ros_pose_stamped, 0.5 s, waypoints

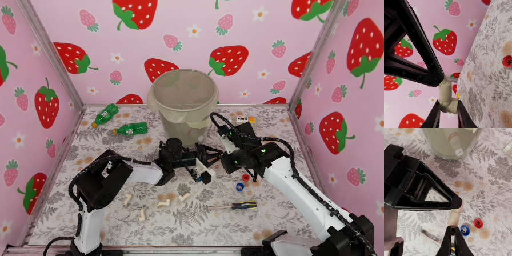R 281 -164 191, 49 26 -83, 47 -88 0, 7. L 319 -141 163, 17 -98 -5, -20 2 -98, 22. Camera -146 -43 875, 64 0 -76, -1 -100 -1
right_pose: {position: {x: 0.2812, y: -0.1645, z: 0.1914}, orientation: {x: -0.929, y: -0.231, z: -0.281, w: 0.070}}
right_gripper: {position: 0.0071}
left_pose: {position: {x: 0.3191, y: -0.1406, z: 0.1632}, orientation: {x: 0.134, y: -0.713, z: 0.688, w: 0.008}}
left_gripper: {position: 0.0221}

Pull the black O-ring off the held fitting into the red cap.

right_pose: {position: {x: 0.2574, y: -0.1773, z: 0.2303}, orientation: {x: -0.955, y: -0.055, z: -0.265, w: 0.125}}
right_gripper: {position: 0.0034}
left_pose: {position: {x: 0.3182, y: -0.1414, z: 0.1645}, orientation: {x: 0.133, y: -0.713, z: 0.688, w: 0.009}}
left_gripper: {position: 0.0118}
